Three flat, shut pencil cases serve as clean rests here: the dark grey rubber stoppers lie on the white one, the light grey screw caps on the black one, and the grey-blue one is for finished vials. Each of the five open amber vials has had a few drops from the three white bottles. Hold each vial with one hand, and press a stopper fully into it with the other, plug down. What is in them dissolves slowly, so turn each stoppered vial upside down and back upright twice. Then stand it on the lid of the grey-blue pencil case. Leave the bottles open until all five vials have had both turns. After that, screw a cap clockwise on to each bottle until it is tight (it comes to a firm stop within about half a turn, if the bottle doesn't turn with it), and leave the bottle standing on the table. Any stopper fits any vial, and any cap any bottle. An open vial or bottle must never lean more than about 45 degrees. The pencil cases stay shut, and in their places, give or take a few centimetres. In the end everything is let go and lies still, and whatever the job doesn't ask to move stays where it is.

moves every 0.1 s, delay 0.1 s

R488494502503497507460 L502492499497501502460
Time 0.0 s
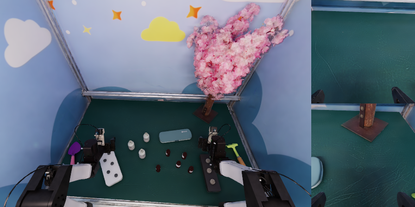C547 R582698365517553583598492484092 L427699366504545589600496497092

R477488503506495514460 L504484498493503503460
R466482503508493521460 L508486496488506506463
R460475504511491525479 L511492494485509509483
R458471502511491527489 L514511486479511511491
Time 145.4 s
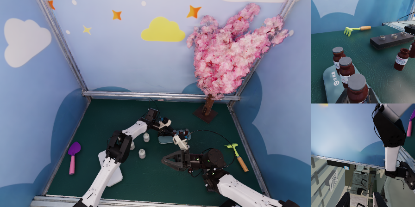C547 R507648311401490499490599513031 L532704376592515465465500406025

L506507499
L506508497
L505508496
L505507496
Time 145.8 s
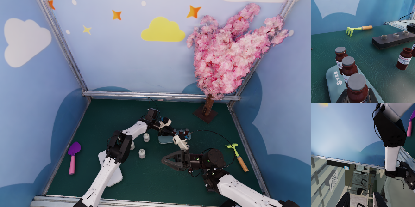C547 R507648311401490499490599513031 L533704377593515466465501406025

L505507496
L505506496
L505506496
L505506496
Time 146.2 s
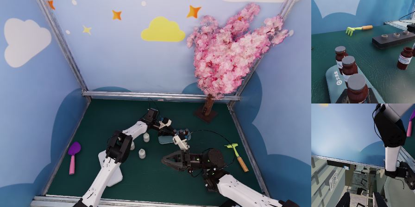C547 R507648311401490499490599513031 L533705377593515466466501406025

L503505497
L502503498
L500503499
L499503499
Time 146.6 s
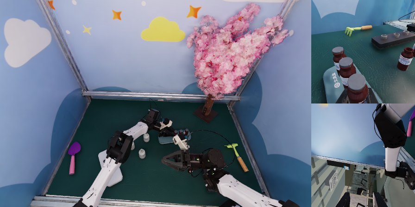C547 R507648311401490499490599513031 L534705376593515466465502406025

L499503499
L499503499
L499503499
L499503499
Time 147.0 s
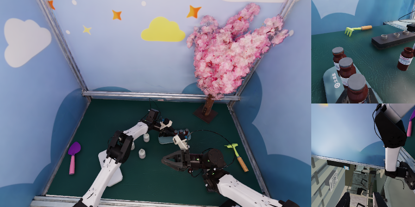C547 R507648311401490499490599513031 L534705376593515465465502406025

L499503500
L499503500
L499503500
L499502501
L499502500
L500502500
L500502500499500501515
L499502500499500501515
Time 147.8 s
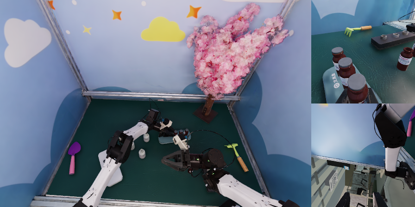C547 R507648311401490499490599513031 L534705375593514465465502407025

L500502501499500501514
L501496502
L501492502503501497500
L501493502503501497500
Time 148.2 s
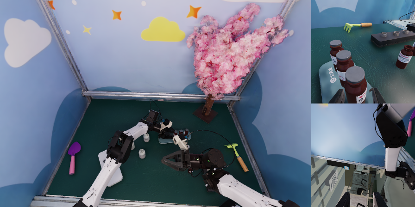C547 R507648311401490499490599513031 L534708375592517466466496406039

L498484503503501497500
L494476504503501497500
L486465506503501498500
L479455507503501498500
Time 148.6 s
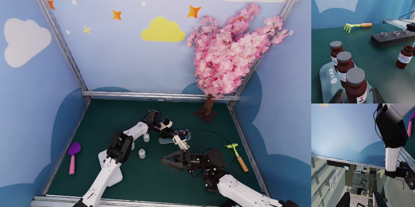C547 R507648311401490499490599513031 L533707375592517465465497406039

L472449510504498500500
L468450510504496503500
L465457508506493508500
L465455509512491512500
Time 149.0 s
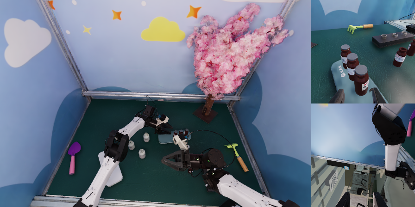C547 R507648311401490499490599513031 L526701379593521468468497405039

L461455508516490515500
L457461507518490517500
L453470503517491519500
L450478500516491521500
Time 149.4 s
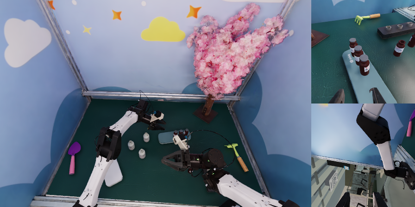C547 R507648311401490499490599513031 L515693382591537481477505403039

L462482499512494516500
L463482495512496516500
L461481493512496516500
L462481490510497515500
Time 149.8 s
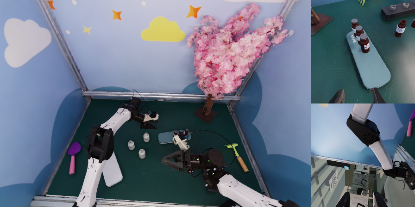C547 R507648311401490499490599513031 L503693383583554491482511402039

L459477490511497515500
L457476488511498516500
L458480485509498516500
L457480482509499517500
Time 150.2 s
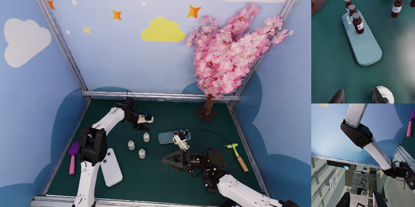C547 R507648311401490499490599513031 L491692380574567497483515403039

L456482480508499517500
L455483477507500517500
L455483475507500517500
L455484473506501517500
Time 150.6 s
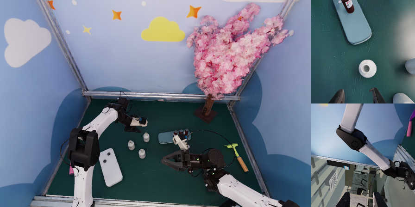C547 R507648311401490499490599513031 L478691375561579502480518404039

L455485471506501518500
L467484479505501513500
L468486477504502513500
L466487475503502513500
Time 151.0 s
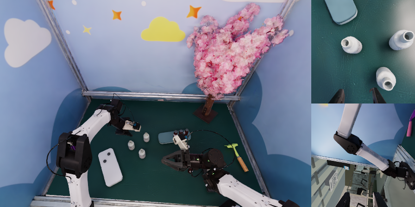C547 R507648311401490499490599513031 L465690369547588505476518405039

L460489467502502515500
L468486474502501512500
L469485473502502512500
L469487471502503513500
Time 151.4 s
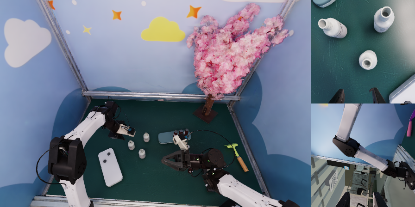C547 R507648311401490499490599513031 L456691363537593505472516405039

L463490463500503514500
L470488471501502511500
L471487471501503511500
L470489467500504513500
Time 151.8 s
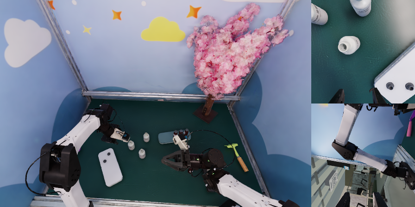C547 R507648311401490499490599513031 L447690355526597504468512406039

L466491460498504514500
L472490468499503511500
L472492467499503511500
L471496464498504512500
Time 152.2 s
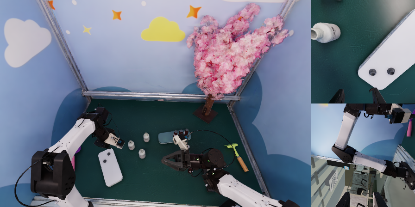C547 R507648311401490499490599513031 L439690348514599502463507407039

L470498461497504513500
L475507468498503511500
L481515476499502508500
L486521482500502506500
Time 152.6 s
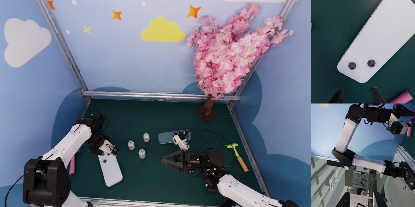C547 R507648311401490499490599513031 L431693338503600498459499409039

L490512492502501504500
L493507499505500503500
L495506502505500502500
L496508499504499501500
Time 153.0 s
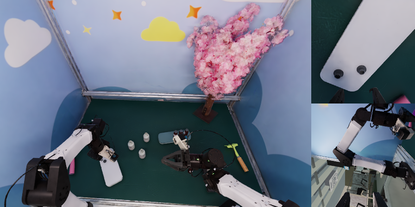C547 R507648311401490499490599513031 L428700335499600496458496410039

L497507499503499501500
L497506499503499501500
L497506499
L497507498
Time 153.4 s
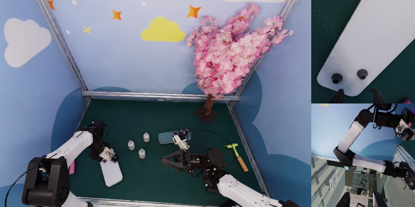C547 R507648311401490499490599513031 L428703335499600498457497410039

L498507497
L498507497
L498504497
L498502497
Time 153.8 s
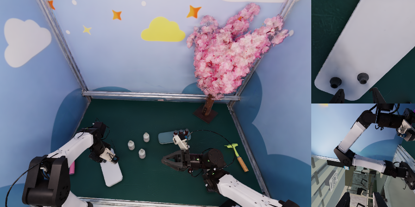C547 R507648311401490499490599513031 L428705336499600499457498410039

L498500497
L498499495
L498499495
L498500495
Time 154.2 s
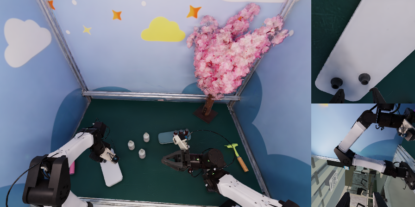C547 R507648311401490499490599513031 L428706336499600499457499409039

L498499496
L498498497
L499497498
L499497499
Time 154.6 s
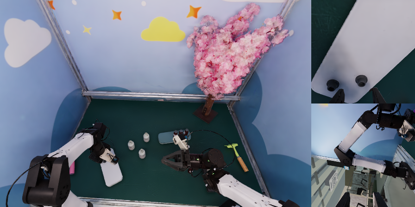C547 R507648311401490499490599513031 L428706335498600498458497409039

L500496500
L500497500
L500498500
hold
